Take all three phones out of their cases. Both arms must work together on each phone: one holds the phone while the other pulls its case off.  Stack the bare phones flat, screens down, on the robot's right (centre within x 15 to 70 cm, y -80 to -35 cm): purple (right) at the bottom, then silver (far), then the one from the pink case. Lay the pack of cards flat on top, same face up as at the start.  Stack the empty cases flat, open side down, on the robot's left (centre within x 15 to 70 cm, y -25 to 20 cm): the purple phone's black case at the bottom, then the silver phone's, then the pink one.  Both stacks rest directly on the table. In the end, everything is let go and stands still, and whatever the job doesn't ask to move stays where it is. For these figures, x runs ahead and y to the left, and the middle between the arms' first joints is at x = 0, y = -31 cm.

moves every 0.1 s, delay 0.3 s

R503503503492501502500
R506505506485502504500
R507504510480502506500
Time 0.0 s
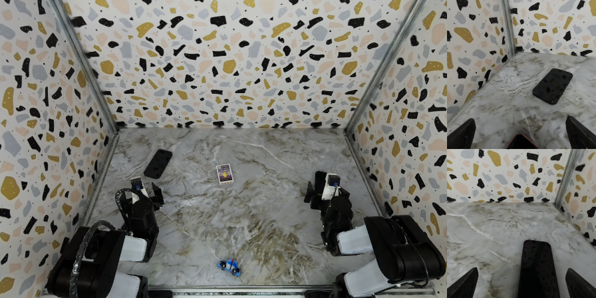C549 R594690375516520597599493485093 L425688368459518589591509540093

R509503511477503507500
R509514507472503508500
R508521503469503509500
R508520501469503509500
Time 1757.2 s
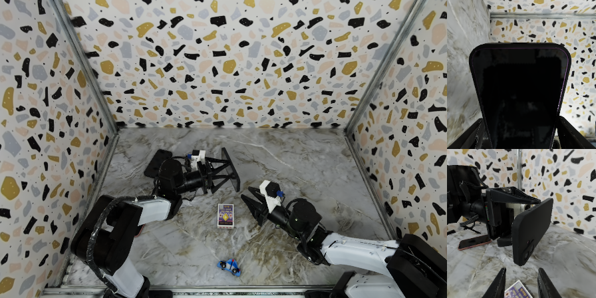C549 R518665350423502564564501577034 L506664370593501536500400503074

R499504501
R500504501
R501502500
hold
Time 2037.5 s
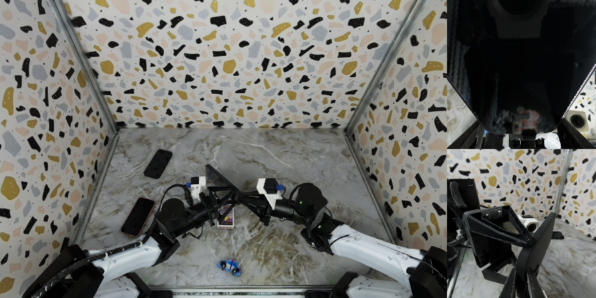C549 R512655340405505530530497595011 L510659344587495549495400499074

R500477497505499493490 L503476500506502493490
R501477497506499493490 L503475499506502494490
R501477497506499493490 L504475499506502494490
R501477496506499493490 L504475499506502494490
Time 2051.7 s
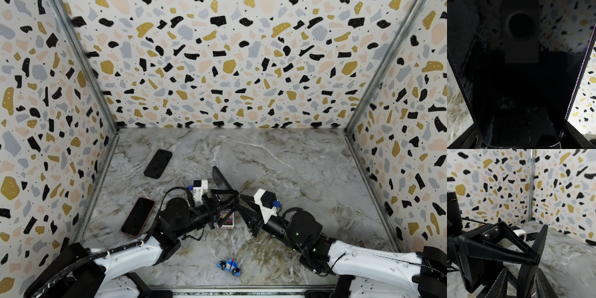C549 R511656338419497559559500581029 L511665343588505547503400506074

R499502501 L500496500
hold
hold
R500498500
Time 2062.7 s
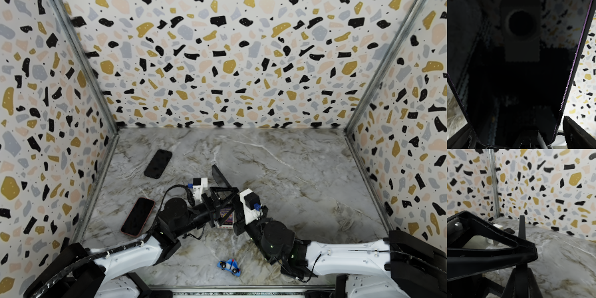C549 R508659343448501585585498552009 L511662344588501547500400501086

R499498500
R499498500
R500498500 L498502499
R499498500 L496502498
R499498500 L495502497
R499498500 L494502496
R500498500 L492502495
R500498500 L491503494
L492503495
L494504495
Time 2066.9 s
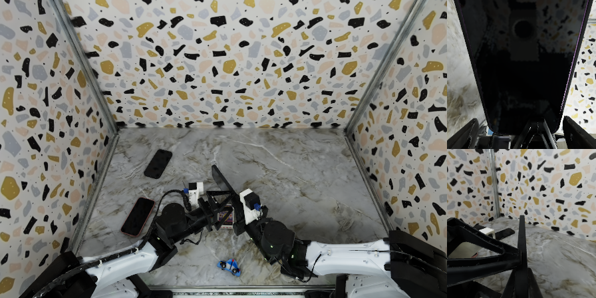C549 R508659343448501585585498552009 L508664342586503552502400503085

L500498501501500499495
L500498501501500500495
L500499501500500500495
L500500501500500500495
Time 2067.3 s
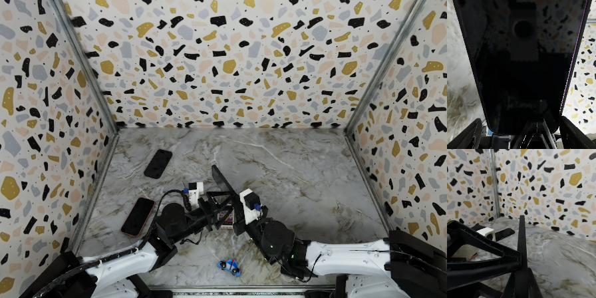C549 R508659343448501585585498552009 L508664342586502552501400502078

L500500500500500500495
L501500500500500500495
hold
hold
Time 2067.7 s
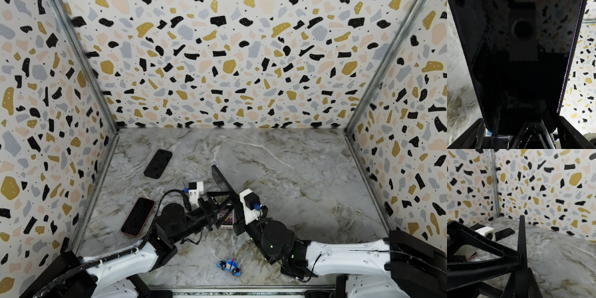C549 R508659343448501585585498552009 L508663342586501552501400502072

hold
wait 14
L500501500499500501516
L500501500499500501516
R499498500 L499502500499500501509
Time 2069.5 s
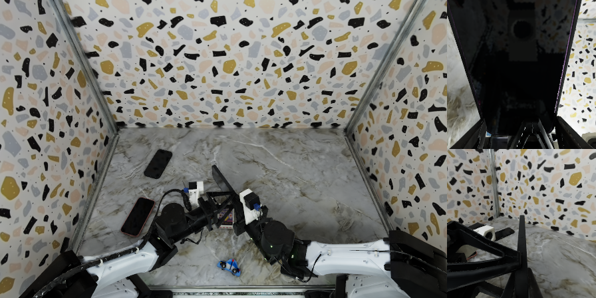C549 R508659343448501585585498552009 L508663342586501552500400501070

R498497499 L498506499
R498497499 L499506499
R499497499 L499506498
R499497499 L499506499
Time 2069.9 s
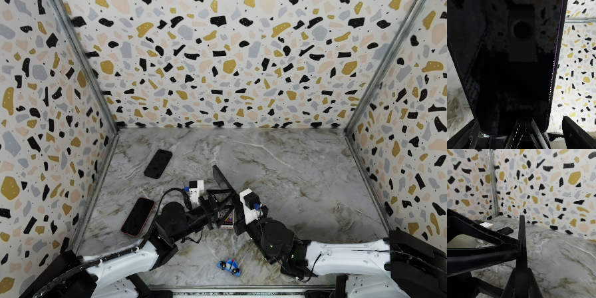C549 R508659343449502586586497551009 L509662342586500551500400501084

R499497499 L499506499
R500497500 L499506499
R500497500 L500506499
R500497500 L499506499
R500497500 L499505499
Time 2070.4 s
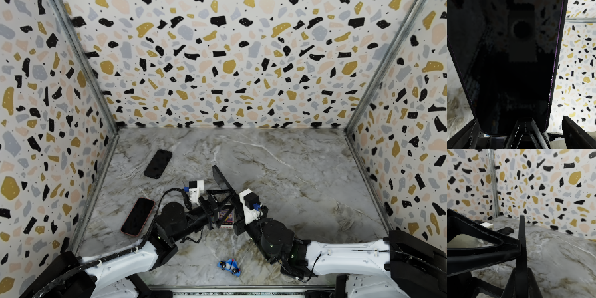C549 R508659343448502586586498552009 L508662342586501552500400501084

R500497501 L499505499
R500497500 L500505499
R500498500 L500505499
R500498500 L499505500
R500498500 L499505500
R500497500 L500505500
R500497500 L500504499
R500497500 L500504500
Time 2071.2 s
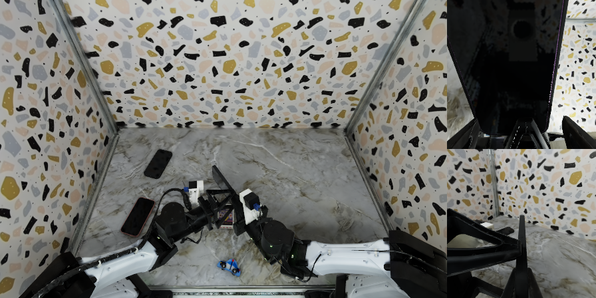C549 R508660343448502585585498552009 L508662342586501552500400501084

L501494501
L501494501
L501494501
L502494502503500497500
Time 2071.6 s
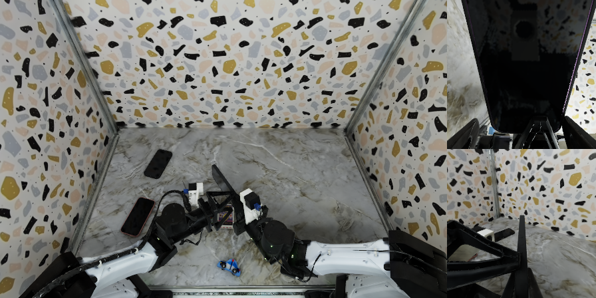C549 R508659343448501585585499552009 L508665342586504552502400503085

L502494502504500496500
L503494502504500495500
L502494501504500494500
L501494500503500495500
L500494500502500496500
L499494499501500497500
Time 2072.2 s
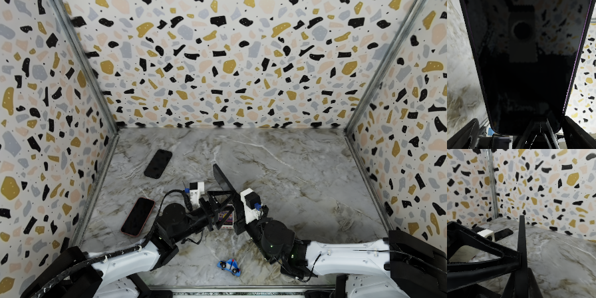C549 R508659344449500586586499551009 L509665343586501551500400501085

L499494499501500497500
L499494499501500497500
L500494499501500497500
L500494500
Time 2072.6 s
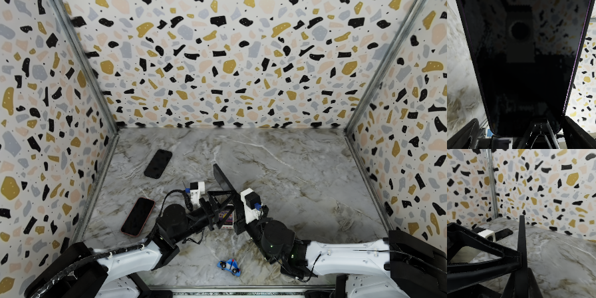C549 R508659344449500586586499551009 L509665343586499551499400500085

L500495500
L500495500
L500496500
L500496500
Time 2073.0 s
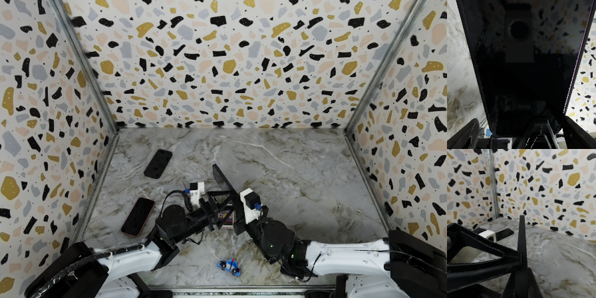C549 R508658344449500586586499551009 L509665343586498551498400500085

R501502500 L500496500
R501502501 L500497500
R501502501 L500497500
R501502501 L500497500
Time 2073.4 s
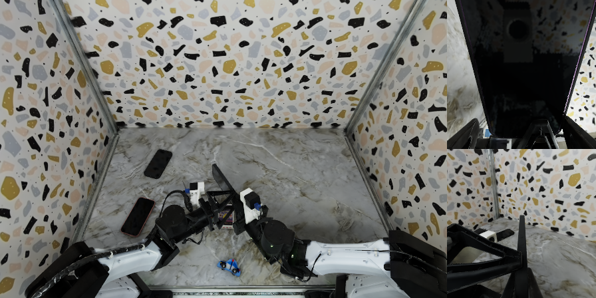C549 R508658343448500586586499552009 L509664343586498551497400500085

R501502500 L500497500
R501502500 L500497500
R501502500 L500497500
R501502500 L500497500
R501502500 L500498500
R501502500 L500498500
R501502501
R501502500
R501502500
R500502500 L500499500501500500495
R500502500 L500499500500500500495
R500503500 L500499500500500500495
R500502500 L500500500500500500495
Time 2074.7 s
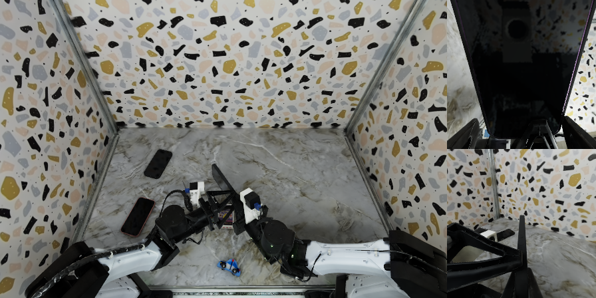C549 R508658343448500586586499552009 L509664343586497551497400500084

L500500500500500500495
L500500500500500500495
L500500500500500500495
L500500500500500500495
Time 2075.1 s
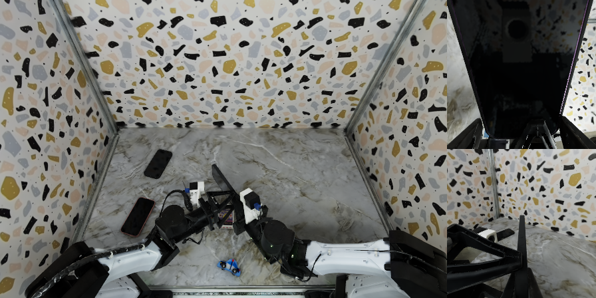C549 R508658343448501586586498552009 L509663343586497551496400499077

L500501500500500500495
L500501500500500500495
L500501500500500500508
hold
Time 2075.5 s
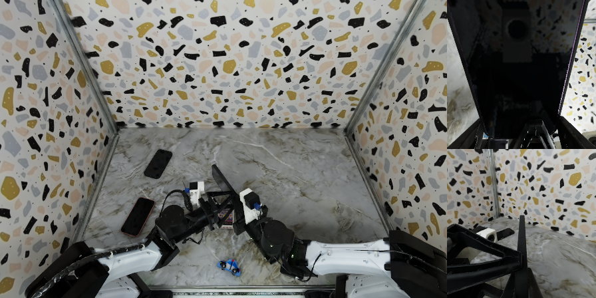C549 R508659343448501586586498552009 L509663343586496551496400499074

hold
hold
L500500500500500500490
hold
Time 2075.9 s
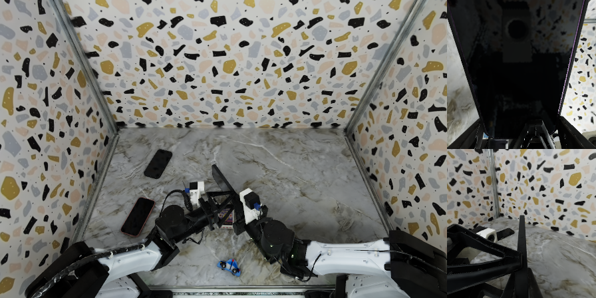C549 R508659343448501586586498552009 L509663343586496551496400499074

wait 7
R498500496500501501493 L498500496500501501490
R496500492500502501493 L495500492
R494500489500503501493 L493500488500503501490
R492499488500504501493 L492500487500503501490
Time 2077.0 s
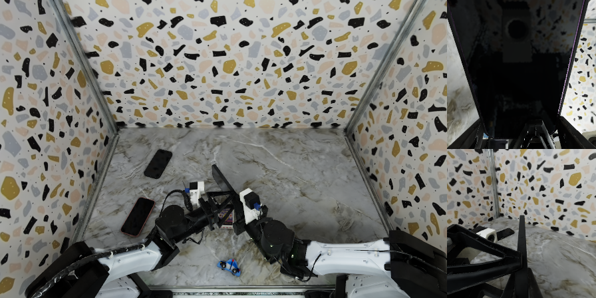C549 R508659343448501586586498552009 L509663343586496551496400499074

R492499489500505501493 L492500487500503501490
R492500489500505501493 L492500487500504501490
R493500488500505502493 L492501487499504502490
R493500488500505502493 L493501486499504502490
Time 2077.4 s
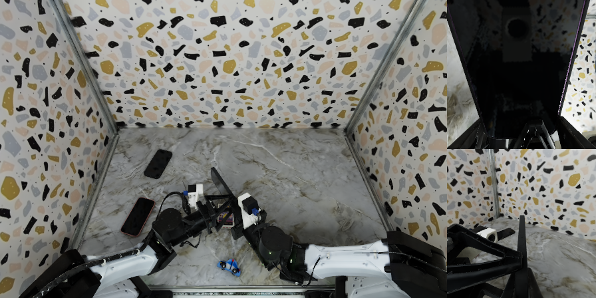C549 R506658340450500586586498550009 L507663339587496549496400499074

R494500487499505502493 L493501485499503502490
R494501487499505501493 L493502485499503501490
R495501486499505502493 L494502485498504501490
R496502486499505502493 L495503485498504502490
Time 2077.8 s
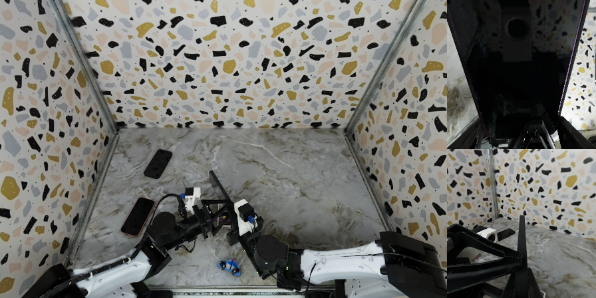C549 R504658335453499588588498547009 L505663335589496546497400498074

R496502485499505502493 L496503484498504502490
R496503485499505502493 L496504483498503502490
R497503484499505502493 L496505483498503502490
R498503484499505502493 L496505483498503502490
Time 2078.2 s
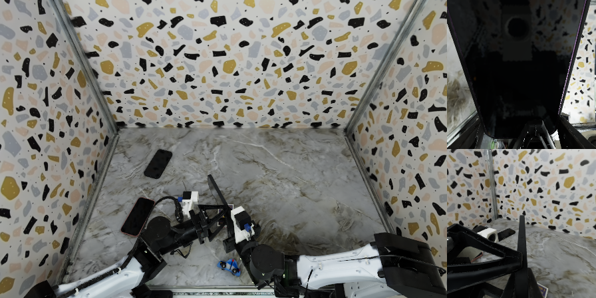C549 R502657331456499590590498544009 L504662330591496542497400497074

R499503484499506502493 L497505483498503502490
R499503483499506502493 L497505483498503502490
R500503483499506502493 L498505483498503502490
R500503483499506502493 L498505483497503502490
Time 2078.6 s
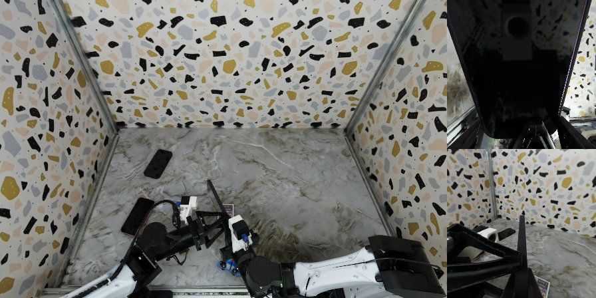C549 R501657325458498591591498542009 L502662324592497539497400497074

R500503483499506502493 L499505482497502502490
R501504482499506502493 L499506482497502502490
R501504482499506502493 L500506482497502502490
R502504483499506503493 L500506483498502502490
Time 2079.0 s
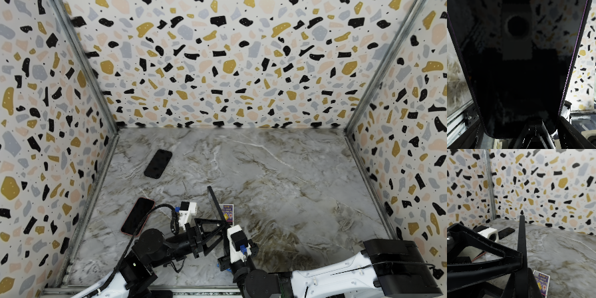C549 R501657319462498592592499538009 L502662318594497535498400497074

R503504484499506503493 L500504484498502502490
R503504485499506503493 L500504485498502502490
R503504488499505502493 L500503488
R502503493499505502493 L500503493
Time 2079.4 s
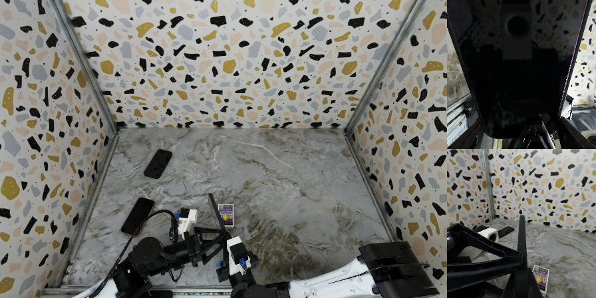C549 R501657313465497593593499535009 L502662312595497532498400497074

R502503494499504502493 L499503494
R502503494499504502493 L499503494498500501490
R502503492499504502493 L500503491
R503503492499505502493 L500503492498501501490
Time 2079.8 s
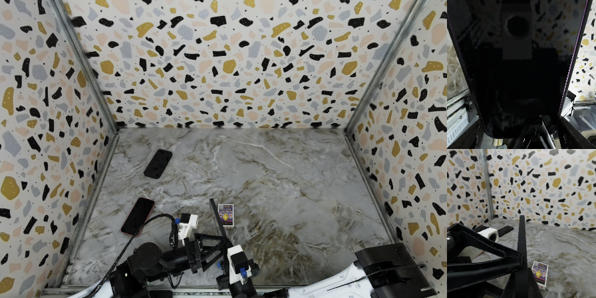C549 R501658309467497594594500533009 L502662308595498530499400497074

R503503493499505502493 L500503493
R502503496499504502493 L499504496
R502503498499504502493 L499503498
R501503500499504502493 L499503500
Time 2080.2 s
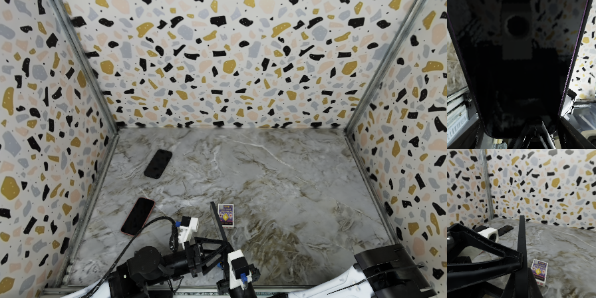C549 R502658306467497595595500533009 L503662306596498529499400497074

R501503500499504502493 L499503500
R501503500499504502493 L499503499
R501503500499504502493 L499503499
R501503501499503502493 L499503500
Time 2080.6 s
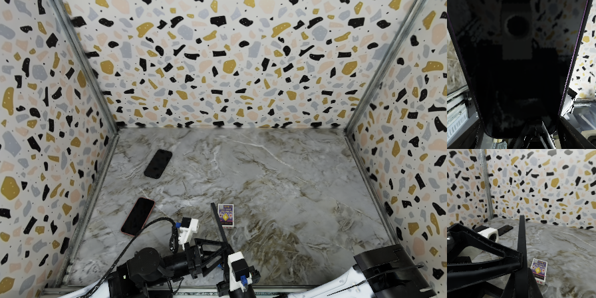C549 R502658306468497595595500532009 L503662305596498529499400497074

R501502501 L499503501
L499502502
L499500501
hold
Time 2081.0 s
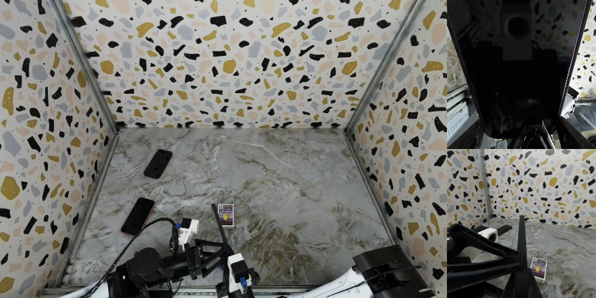C549 R502658305470497595595501530009 L503663304596499528500400498074

hold
hold
hold
hold
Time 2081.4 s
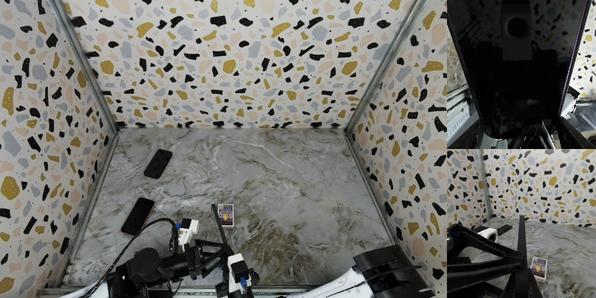C549 R502659305470497595595502530008 L503663304596500528500400498074

L503500503500501500490
L506501504500503500490
L508502504500504500490
L508502504499504500490
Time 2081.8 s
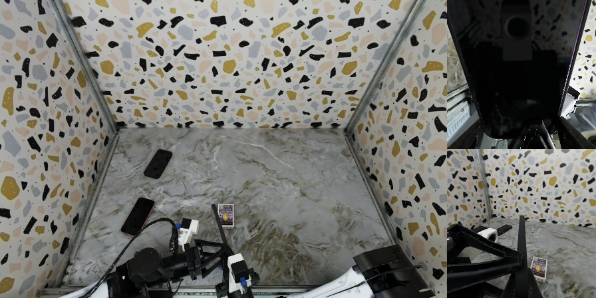C549 R502659305470497595595502530008 L503663304596500528500400498074

R497499498 L507503503499503501490
R495499498500496500493 L505504503
R495499497500496500493 L505505502
R494499496500496500493 L506506501499502501490
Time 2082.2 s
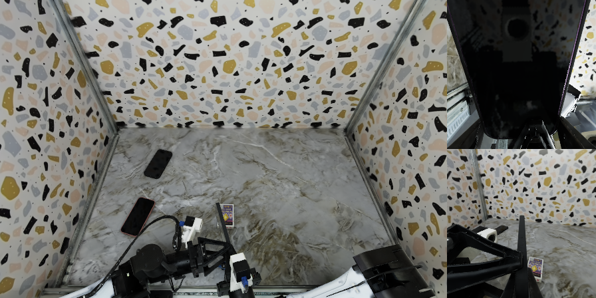C549 R503659306474497597597502526008 L505663305597500525500400498074

R494499495500495500493 L506506501499503502490
R494500494500495500493 L506508500499503502490
R493500493500494501493 L507509499498503503490
R493501492500494501493 L507510499498503503490
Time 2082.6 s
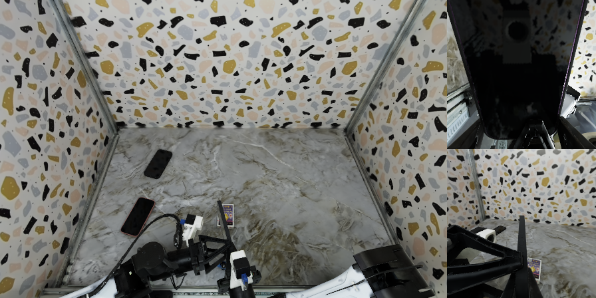C549 R504659307476497597597501524008 L505663307597499525499400498074

R493501491500494501493 L507511500498503503490
R492501491500494501493 L507511500498503504490
R491501490500494502493 L507512500498504504490
R490502489499493502493 L507513499498504504490
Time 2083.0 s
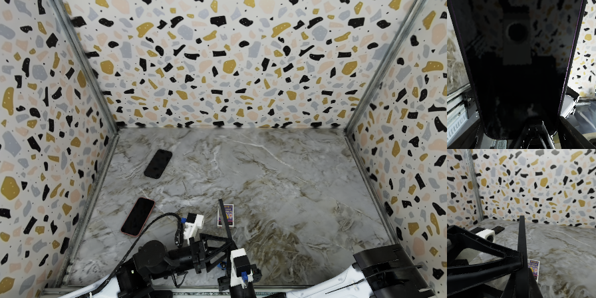C549 R505658308477497597597500523008 L506663307597498525499400498074

R490502488499493502493 L506513498498504505490
R489503487499493502493 L506514497498503505490
R489502487499492503493 L505514497498503505490
R489502487499492502493 L505513497498503505490
